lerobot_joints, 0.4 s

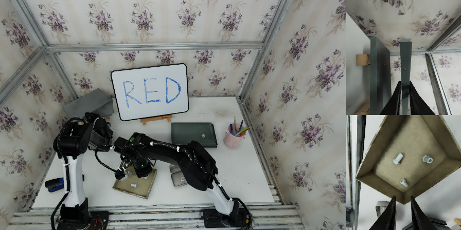R joints 61 123 103 -72 -1 -52, 182 57 75, -1 -1 -100, 91 42 -1, 26. L joints -6 131 56 81 -52 -84, 500 390 120, 68 73 7, -3 -7 100, 12. Camera -146 -66 863, 65 -2 -76, -2 -100 0
{"right_j1.pos": 61.3, "right_j2.pos": 123.2, "right_j3.pos": 102.7, "right_j4.pos": -71.7, "right_j5.pos": -0.8, "right_j6.pos": -52.0, "right_grip.pos": 28, "left_j1.pos": -6.4, "left_j2.pos": 131.2, "left_j3.pos": 56.3, "left_j4.pos": 80.7, "left_j5.pos": -51.9, "left_j6.pos": -84.1, "left_grip.pos": 13}

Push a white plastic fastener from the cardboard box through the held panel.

{"right_j1.pos": 60.0, "right_j2.pos": 122.5, "right_j3.pos": 101.7, "right_j4.pos": -70.9, "right_j5.pos": -0.5, "right_j6.pos": -30.5, "right_grip.pos": 28, "left_j1.pos": -6.4, "left_j2.pos": 131.2, "left_j3.pos": 56.3, "left_j4.pos": 80.7, "left_j5.pos": -51.9, "left_j6.pos": -84.1, "left_grip.pos": 0}
